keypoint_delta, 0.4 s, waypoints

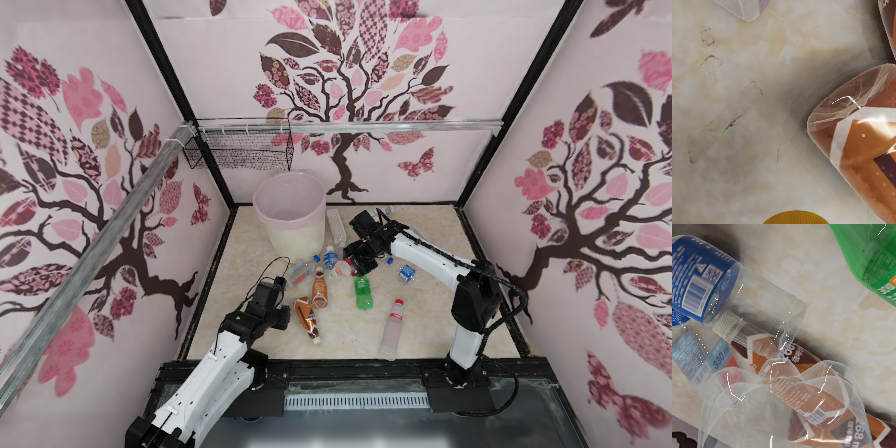R 45 734 427, -42 90 9, 50 32 -81, 58. L -186 813 297, 16 87 46, 97 -6 -22, 29. Camera 897, -1 77 64, 100 1 0

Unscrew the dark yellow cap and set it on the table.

R500500500505503492495497508 L489529498478511487499505484
